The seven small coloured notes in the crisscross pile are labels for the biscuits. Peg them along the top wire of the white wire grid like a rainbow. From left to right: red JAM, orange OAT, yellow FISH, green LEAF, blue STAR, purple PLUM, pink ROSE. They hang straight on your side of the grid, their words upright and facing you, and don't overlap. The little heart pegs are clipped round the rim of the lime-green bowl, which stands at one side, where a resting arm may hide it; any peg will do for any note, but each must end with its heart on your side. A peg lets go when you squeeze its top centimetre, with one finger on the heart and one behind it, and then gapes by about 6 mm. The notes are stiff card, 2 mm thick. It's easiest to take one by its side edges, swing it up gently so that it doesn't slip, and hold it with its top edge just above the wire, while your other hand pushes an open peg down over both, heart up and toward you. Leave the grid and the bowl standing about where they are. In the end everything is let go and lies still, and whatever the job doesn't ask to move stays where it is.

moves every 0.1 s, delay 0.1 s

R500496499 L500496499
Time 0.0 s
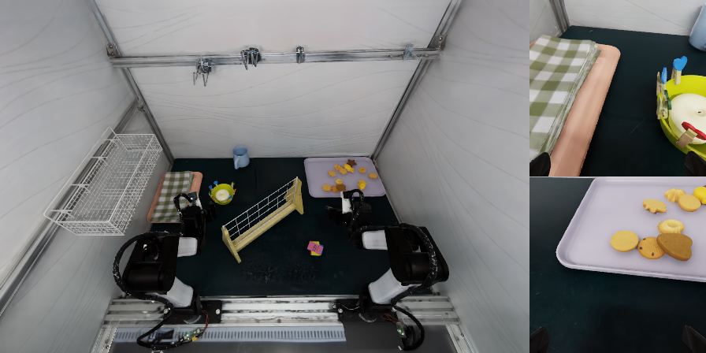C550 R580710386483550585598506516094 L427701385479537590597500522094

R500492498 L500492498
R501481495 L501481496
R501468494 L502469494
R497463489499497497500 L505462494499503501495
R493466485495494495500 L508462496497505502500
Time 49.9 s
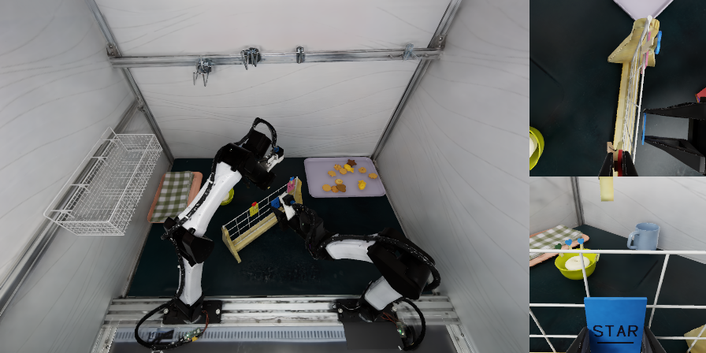C550 R510682371437518576577501564035 L504655377534588533570500428006

R499473506506502507490 L513507491500508499495
R500482503504501504490 L510500495501506498495
R501491501 L509491498503504496495
R501495500 L508489499504503495495
R501496500 L507489499504503495495
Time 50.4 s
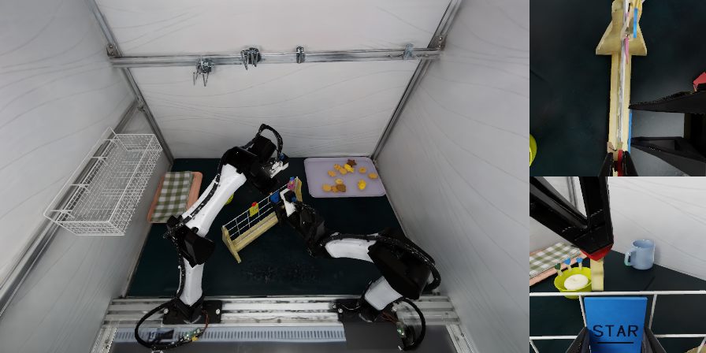C550 R509676373438511578578502562035 L506660374533590528565500424006

R501496500 L507490498503503496495
R501496500 L507489497503503496495
R501497500 L506488497503503496495
L504489498503502496495
R500502500 L501492499502501497495
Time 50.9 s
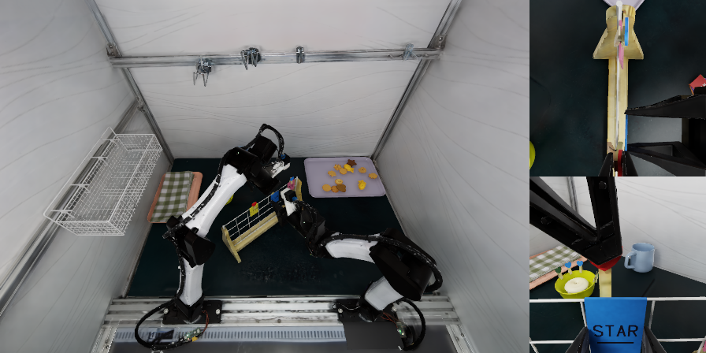C550 R509674373438509578578502562036 L508659374536589528563499423006

R500503500 L500497500
R500503500 L500502501
R500503500 L500506501
R500503499 L500506501
R499503499 L499506501
R500503499 L499506501
R500503500 L500505501
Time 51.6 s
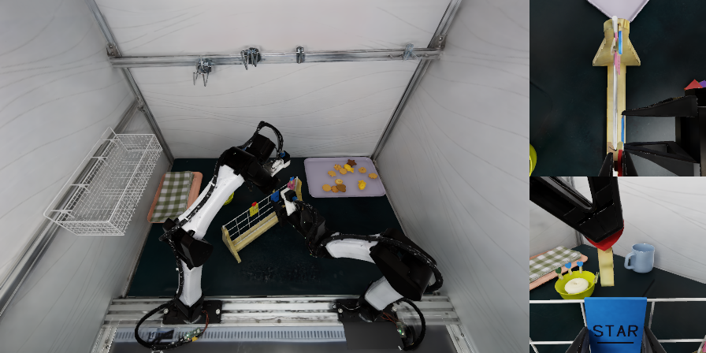C550 R509674373438509578578502562036 L508656373538587530563499422006

R500502500 L501504501
R500502500 L500503501
L500503501
L500503501
L501503500
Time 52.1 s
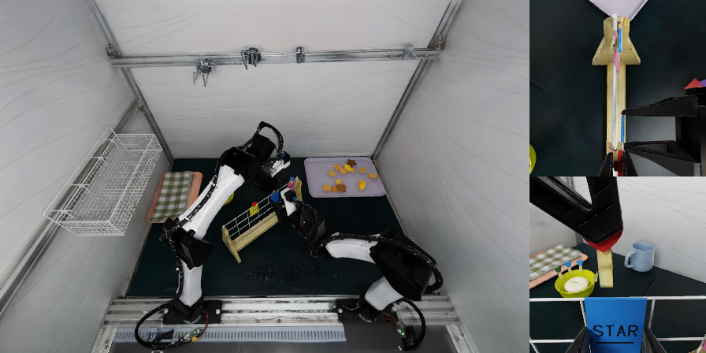C550 R509675373438510578578502562036 L508656374538588530562499422006

L500501500
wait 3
R498501501
R497501502
R496501503 L500498500
R495502504 L500497500
R495504503 L500496500
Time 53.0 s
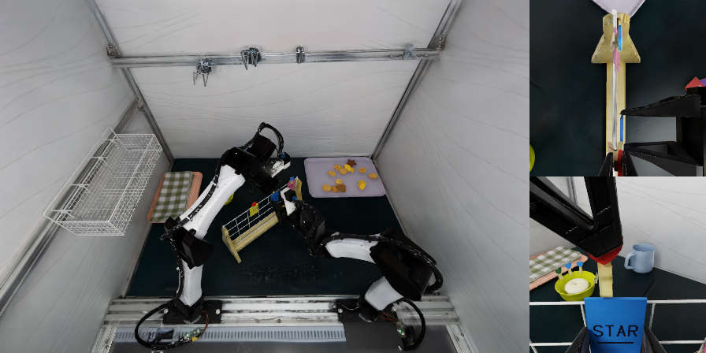C550 R509674373438509578578502562036 L508657373538588529563499422006

R496506502 L500497500
R497506501 L499499500
R497505501 L499502500
R497505501 L499504500
R498504501 L500507500
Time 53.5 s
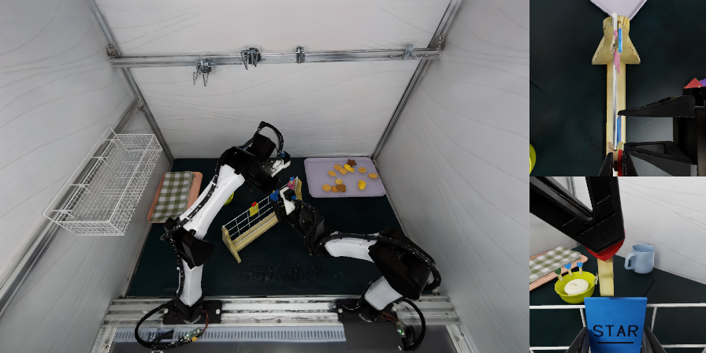C550 R509674374438509578578502562036 L508656374538588529563499422006

R498502500 L500509500
L500508500
L500502500
L500497500503500498495
L499492499503500498495
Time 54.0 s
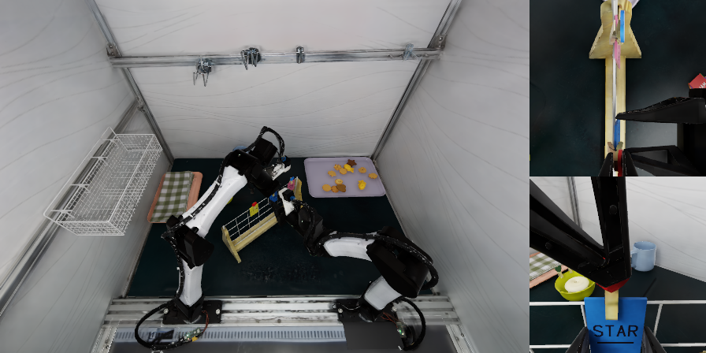C550 R508676374438510578578502562036 L508662374536590526563498422006

L499491499503500498495
L498491498503500498495
L499491498503500498495
L498491498503500498495
L499493499
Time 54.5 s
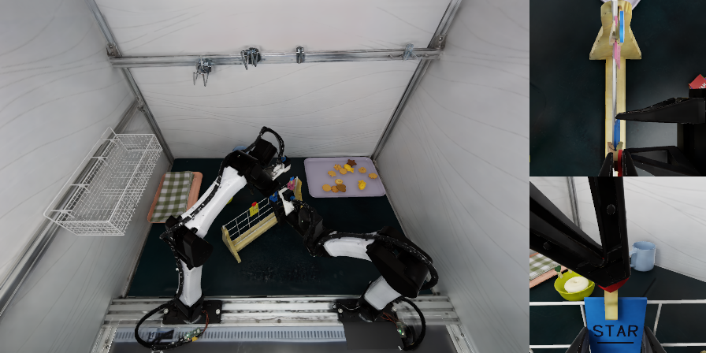C550 R508675374438510578578502562036 L508662374536589527563498422006

L500495500
hold
L500503500
L500503500
L500503500
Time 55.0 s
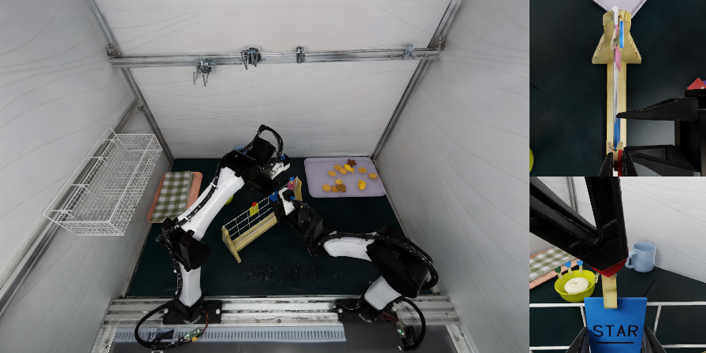C550 R508675374438510578578502562036 L508659374538588530563499422006

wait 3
L500500500
L500502500
R500501499 L500503500
L500506500
R500502499 L501509499
R501502500 L501508499
R501502500 L501503499
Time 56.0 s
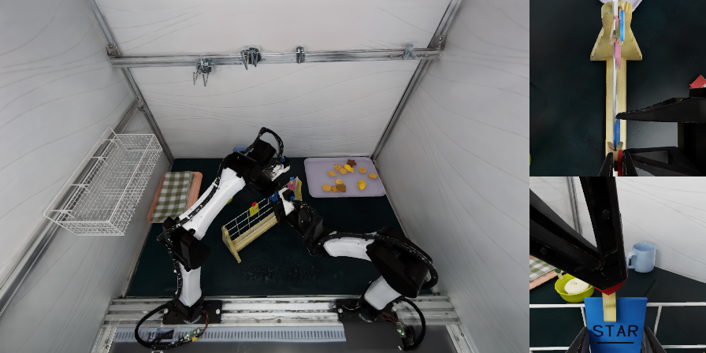C550 R508675374438510578578502562036 L508662374537588529563499422006

hold
hold
hold
hold
hold
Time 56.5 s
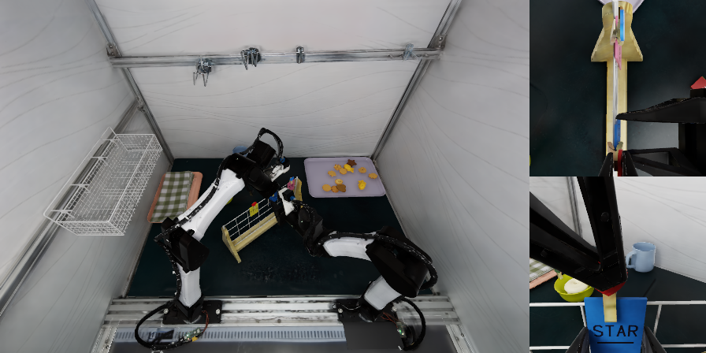C550 R508675374438510578578502562036 L508662374538588530563499422006

hold
hold
L500501500500500500514
L500501500500500500514
L500501500499500500511
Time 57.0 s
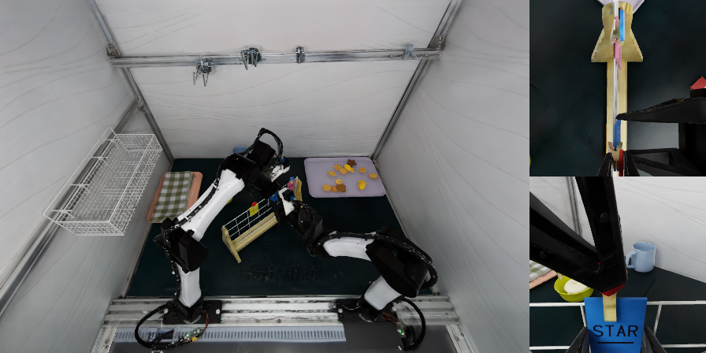C550 R508675374438510578578502562036 L508663373538588530563499422013

R501502499
R501502499 L500497500
R501502499 L500497500
R500501500500500500514 L500497500
R500501500500500500506 L500497501
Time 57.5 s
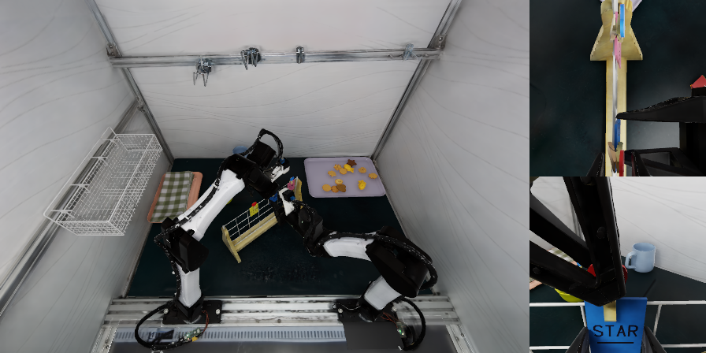C550 R508675374438509578578502562037 L508663373537588529563499422019

L501498501
hold
L500503500
L500503500
L500503500
R501501498 L499500500
R503501497 L498498499
R507500492 L495490496
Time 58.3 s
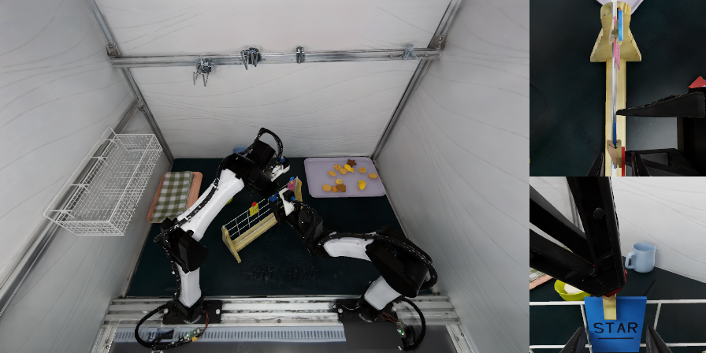C550 R508676374438510578578502562042 L508662373538588529562499422019

R509498488499501500500 L493484494
R515496484496502500500 L486482494500498500500
R518495481493504499500 L480483494500496500500
R522505480484507496500 L465495500499490500500
R525519480477510494500 L453499506499485498500
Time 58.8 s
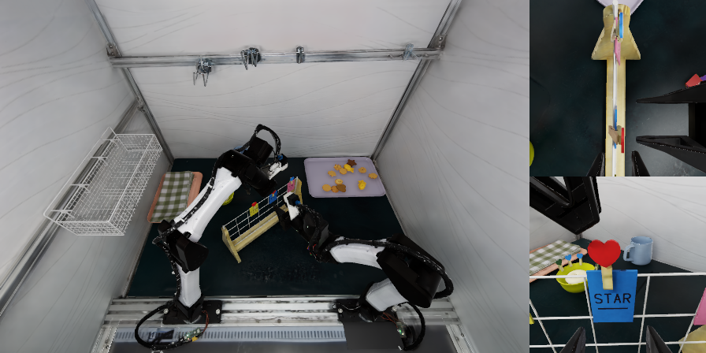C550 R513676369439513578579503561042 L505658372537588529564498423019

R529532480470513491500 L440510513500478495500
R533540480465515488500 L436519521501474493500
R534542480463515487500 L437526527502472492500
R535537480463516488500 L439526532504471492500
R536536477463516488500 L441525534505471492505
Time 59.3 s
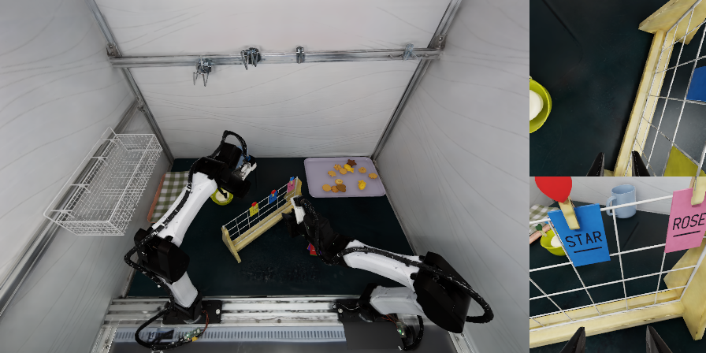C550 R522684362452543576587514547042 L479667377529589534584493446019

R539537475463517488500 L440523534506471492505
R540535473464517488500 L439522533506471492500
R541533472464517488500 L438523533506471492500
R540533471463516488504 L439523532506471492500
R538534469462515488500 L440526532505472493500
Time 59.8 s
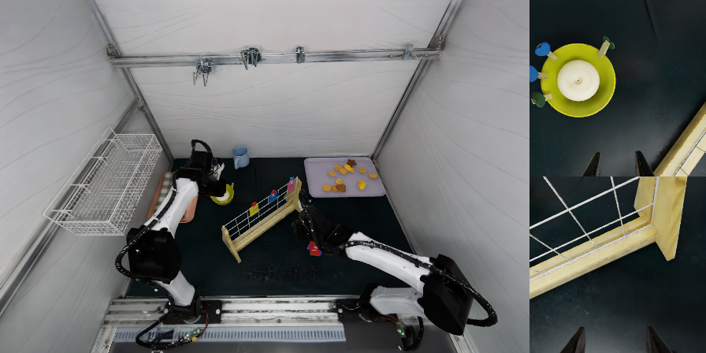C550 R533694355472575559596517524042 L453680388520588544598486483023

R538533467462514488500 L450531529504475494500
R537531465462514488500 L458538526502477495500
R534529466464514489500 L474536519501483496500
R531528467465513490500 L484531516502486498500
R524525471469511491500 L491521512503490499500
